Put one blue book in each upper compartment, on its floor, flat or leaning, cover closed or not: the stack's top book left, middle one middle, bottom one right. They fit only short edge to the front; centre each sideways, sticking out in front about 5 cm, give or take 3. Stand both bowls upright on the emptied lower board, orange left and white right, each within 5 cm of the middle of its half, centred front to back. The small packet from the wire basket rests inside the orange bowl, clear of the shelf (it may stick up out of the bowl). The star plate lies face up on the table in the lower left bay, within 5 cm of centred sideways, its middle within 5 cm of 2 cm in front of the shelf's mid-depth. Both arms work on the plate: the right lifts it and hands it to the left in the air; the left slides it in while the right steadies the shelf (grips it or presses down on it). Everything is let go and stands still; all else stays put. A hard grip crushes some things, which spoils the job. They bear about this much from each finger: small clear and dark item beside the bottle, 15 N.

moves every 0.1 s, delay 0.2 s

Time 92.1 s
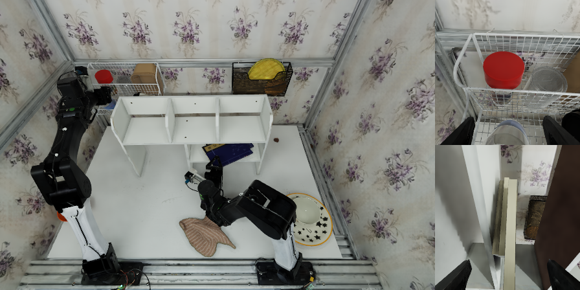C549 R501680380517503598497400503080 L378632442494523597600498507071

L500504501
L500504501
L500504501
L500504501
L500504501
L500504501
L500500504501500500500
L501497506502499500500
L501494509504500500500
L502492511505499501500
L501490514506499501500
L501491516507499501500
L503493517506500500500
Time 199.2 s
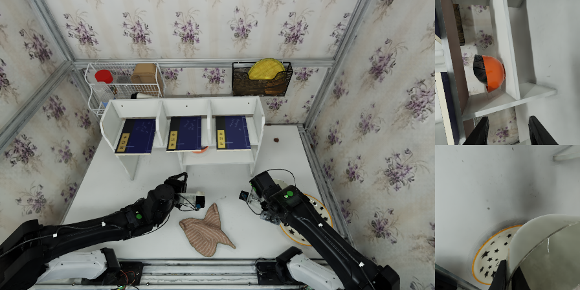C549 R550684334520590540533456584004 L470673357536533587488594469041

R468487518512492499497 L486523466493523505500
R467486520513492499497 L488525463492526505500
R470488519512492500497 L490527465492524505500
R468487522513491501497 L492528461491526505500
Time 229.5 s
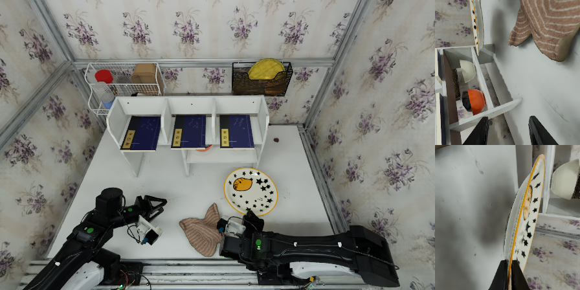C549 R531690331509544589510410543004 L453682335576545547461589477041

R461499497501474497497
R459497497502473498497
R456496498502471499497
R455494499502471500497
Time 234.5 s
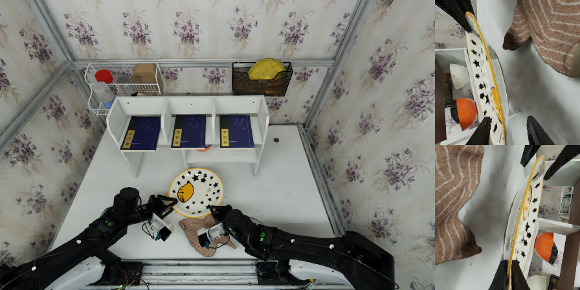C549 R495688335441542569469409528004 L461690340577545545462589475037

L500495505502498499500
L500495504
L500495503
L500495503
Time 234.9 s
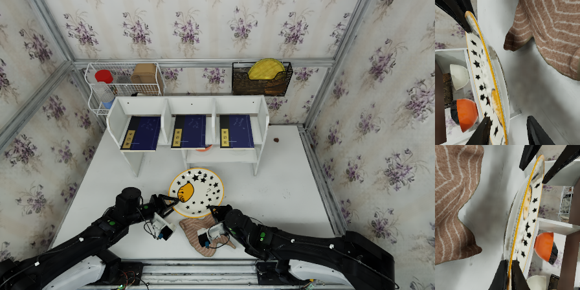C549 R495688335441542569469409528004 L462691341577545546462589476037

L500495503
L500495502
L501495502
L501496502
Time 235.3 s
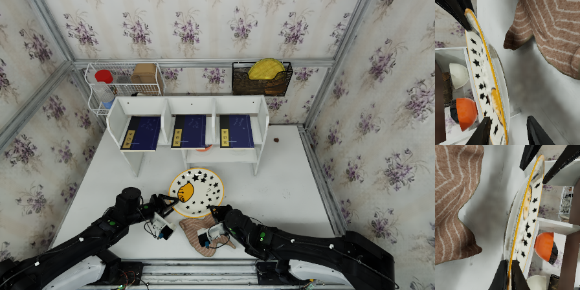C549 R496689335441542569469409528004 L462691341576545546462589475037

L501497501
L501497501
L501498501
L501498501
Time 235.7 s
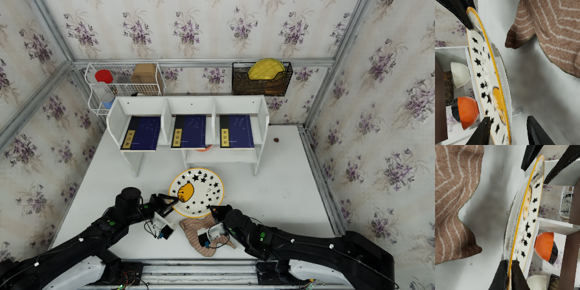C549 R496689335441542569469409528004 L462690341576544547463590476037

L501498501
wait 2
L500499500500501499463
L500499500500501499463
L500500500500501500485
L501499499500501499495
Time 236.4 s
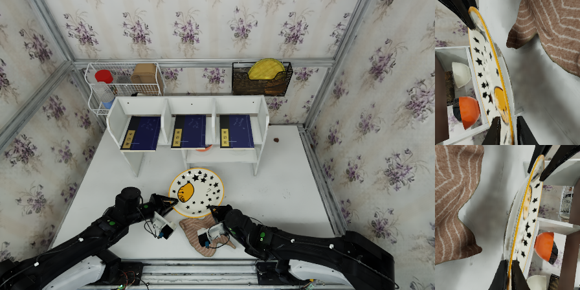C549 R496689335441542569469409528004 L462690342576544547463590476010

L501498499500501499495
L501498499500501499495
L501498499
L501498499
L501498499
L501499499
L501498499
L501498499
L501499499
L501498499
L501499499
L501499499
L501499499
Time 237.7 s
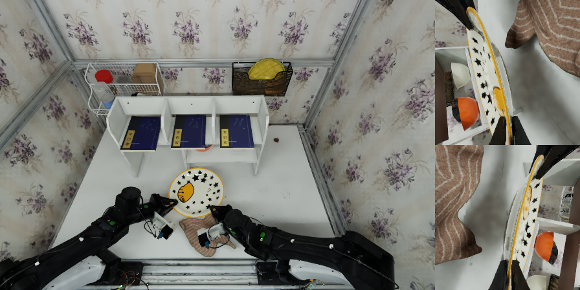C549 R496689335441542569469409528004 L462690341576544547462590477005

L501499499
L501499499
R501500500500500499540 L501499499
R501501500500500499540
R501501500500500499528
R501504499 L498500504502497501495
R501504499 L497500505502497502495
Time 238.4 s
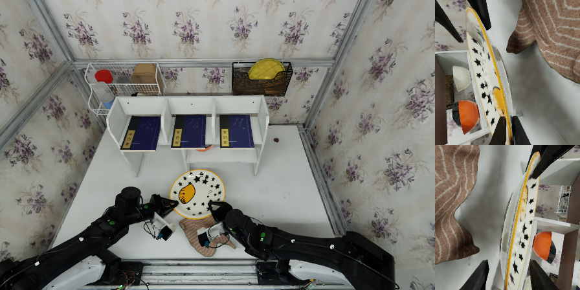C549 R495688335440540569470409527042 L463690340579544544464590476005

R501504499 L497500505502497502495
R501504499 L497500506503497502495
R512501489499500496500 L498500504502497502495
R523498480499501495500 L498499503502498501495
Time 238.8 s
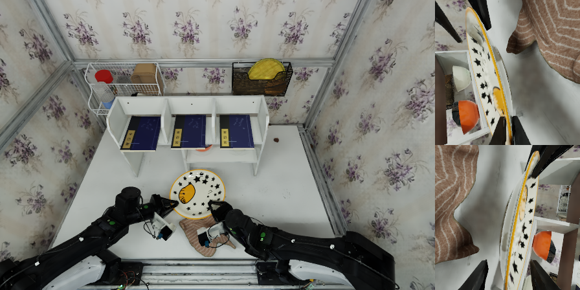C549 R495687335440540570470408527044 L463690340579544544464590476005

R525497479499502495500 L499499502
R526494493501505501500 L492501499500493501495
R527493510503509504500 L484503498499487503495
R522495512503508504500 L483505497498487503495
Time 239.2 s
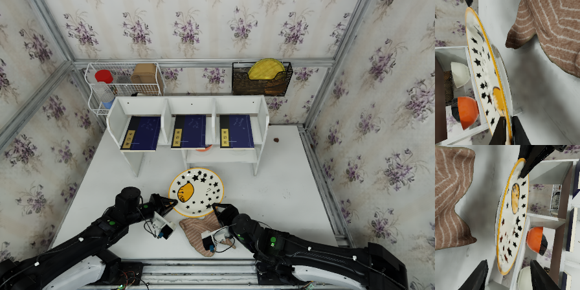C549 R500681331439536571474407525044 L462690342576544547463590476005

R514491523505507507500 L479513495495484504495
R506487531508505509500 L476522495492482506495
R501485535509503509500 L475523494491481506495
R497487535510501508500 L474519496493480505495
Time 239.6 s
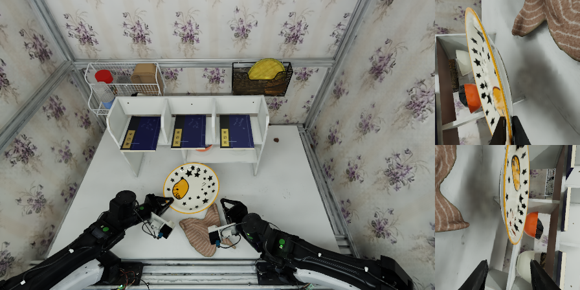C549 R506679334444531577481405524044 L459686342571541557466591477005

R495483536511500508500 L473516497494479504495
R495483528511500508500 L476515497494482503495
R495484530511500507500 L476514498495481503495
R496483533512501507500 L475512499495480502495
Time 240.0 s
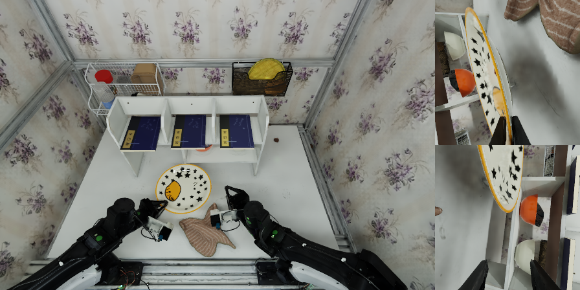C549 R510681349453526584487403522044 L452687340559545567468589469005

R497482528511500507500 L479512500496483502495
R495481531512501507500 L478511502497482501495
R492476536515501508500 L478509503498480501495
R492479534513501507500 L482508502498483501495
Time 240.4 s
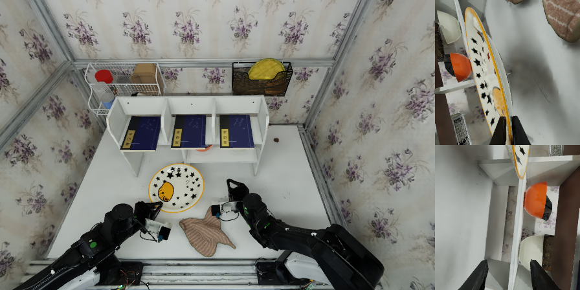C549 R512684359457523588489403520044 L448687339549546574472589463005

R492485534512502506500 L483508503498484500495
R490487534511502505500 L482507505498483499495
R490494536509502504500 L484506504499484498495
R489495534507501502500 L484507504500483499495
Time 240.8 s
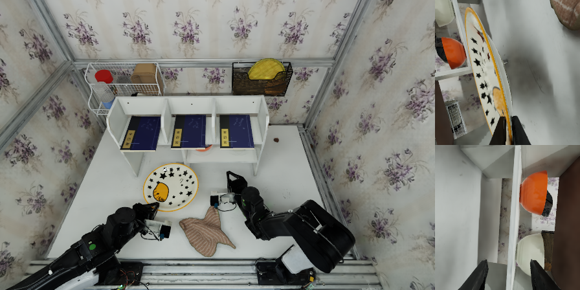C549 R512686369461517591493401515044 L444688339539547579477588459005

R488493530506500502500 L482509505500483500495
R486492526505498501500 L481510506500483500495
R488494519504498501500 L482510505500485501495
R490496515503497500500 L484510504500487501495
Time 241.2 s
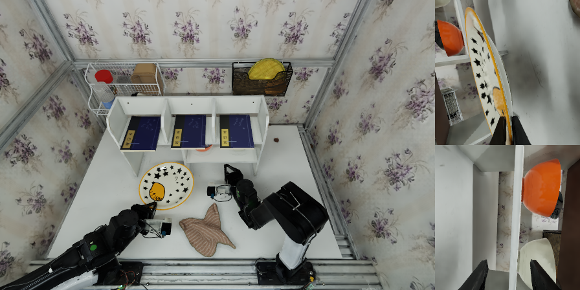C549 R510688379465514593494401513044 L442689339530546583484589457005

R491497513502497500500 L486511502500489501495
R491497513502497500500 L487511502500490501495
R491498512502498500500 L488511502500491501495
R491500511 L489510502500491501495
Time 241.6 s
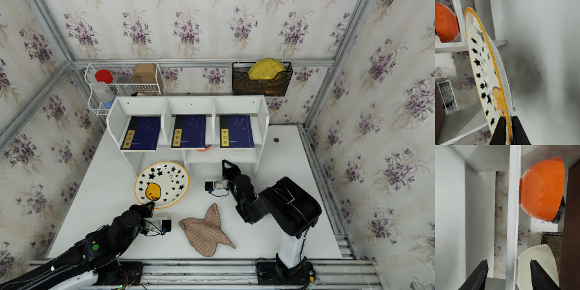C549 R508687384465512593495401511044 L439690340523546586488589456005

R492501510 L489509502500491501495
R492500511 L489509502500492500495
R493500509 L490507502501492500495
R495501507 L491507502501494501495
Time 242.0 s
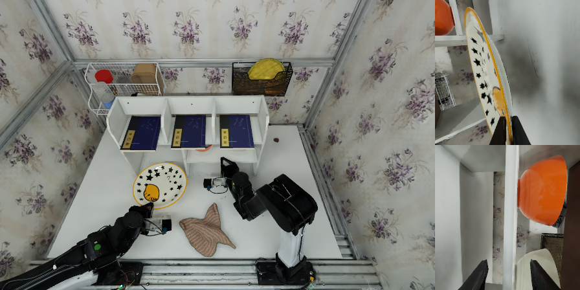C549 R506687387465511593496401510044 L438692340519547586490588454005

R496502504500497498500 L492505502501494501495
R496503503500497498500 L493504502501495501495
R495503502500497498500 L493504502501495501495
R495502502 L494503502501496501495
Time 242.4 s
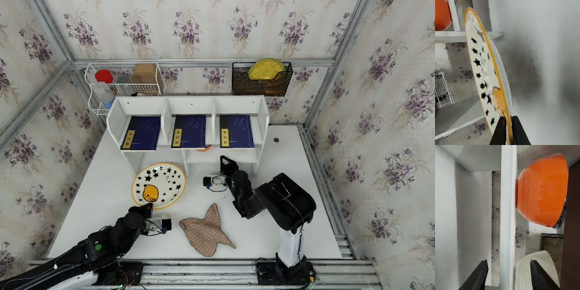C549 R506687388465511593496401510044 L437693340517547587492588454005

R496502502 L495503501501497501495
R498501501 L496502501
L498501501
hold
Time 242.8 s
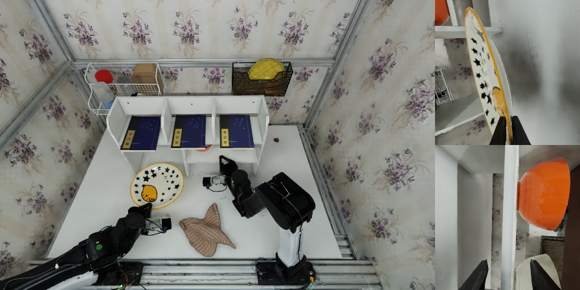C549 R505687389463511592495401510044 L436693340514547587493588454005

hold
hold
hold
hold
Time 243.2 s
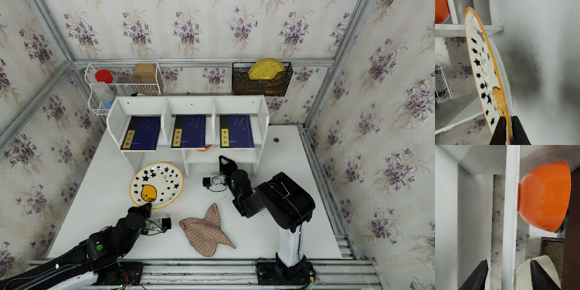C549 R505687389462511592494401510044 L436693341514546588493589454005

R500500500500501500460
R500500500500501500460
R500500500500501500478
R500499500500500500489
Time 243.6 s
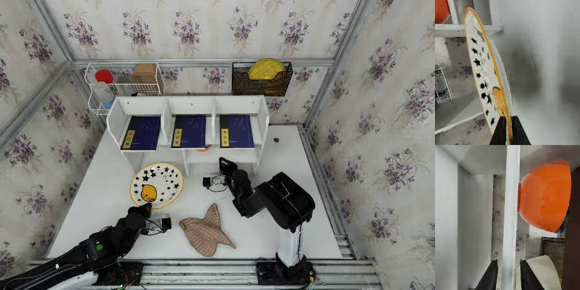C549 R505687389462511592494401510023 L436693341514546588493589454005

R500499500500500500489
R500499500500500500489
R499499500 L503501514503497497495
R499499499 L505502528505493493495
R499499499 L505508536505491494495
R499499499 L507508538505493494495
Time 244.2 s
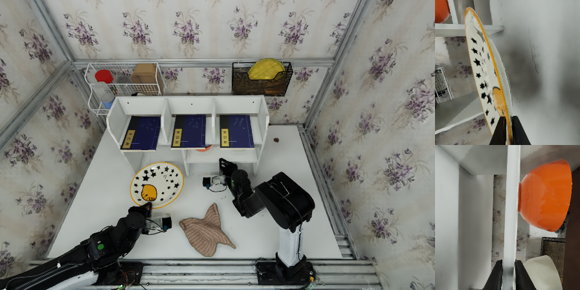C549 R505687389462511592495401510012 L435695342512546588494589454005

R500499498 L511503538507496493495
R500500498 L512499538507497493495
R499500498 L512497537507500493495
R499500497 L512496537507501494495
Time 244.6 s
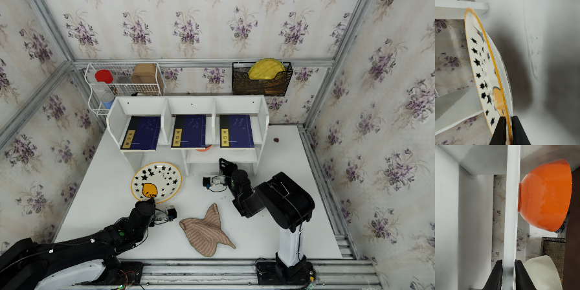C549 R505687389462511592495401510012 L433705352500550586496586450005

R499499497 L513493539507503494495
R499500497 L514492540507504495495
R499500497 L512494539506504496495
R499500497 L510498534504503498495
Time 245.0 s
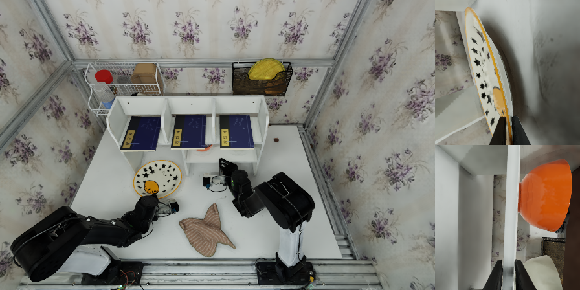C549 R505687389462511592495401510012 L433710360497551586498586449005

R499500497 L509498525503503498495
R500500498 L507499521502504499495
R500500498 L506500518501504499495
L506501518501503499495
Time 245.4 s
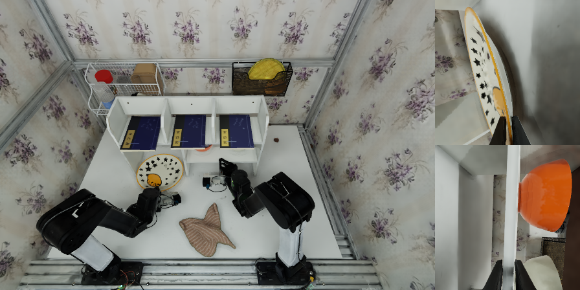C549 R505687389463511592495401510012 L434712368497549587499587451005

L506500514500503499495
L506501511500503499495
L505502511500503499495
L504503512
